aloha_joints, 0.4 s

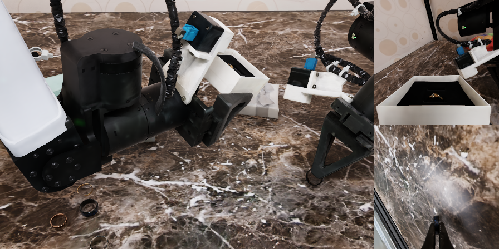R joints 12 93 45 -48 -33 -30, 198 -168 29, -20 52 -83, 60 -61 -52, 6. L joints -53 108 28 73 -2 12, 274 -41 111, 63 -76 -12, -77 -60 -22, 69. Camera -146 9 397, 76 0 -65, 0 -100 -1
[-0.933, 1.889, 0.480, 1.282, -0.037, 0.216, 0.72, 0.211, 1.620, 0.794, -0.839, -0.578, -0.530, 0.07]

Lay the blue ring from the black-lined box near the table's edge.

[-0.933, 1.889, 0.480, 1.282, -0.037, 0.216, 0.68, 0.207, 1.638, 0.798, -0.848, -0.606, -0.548, 0.00]
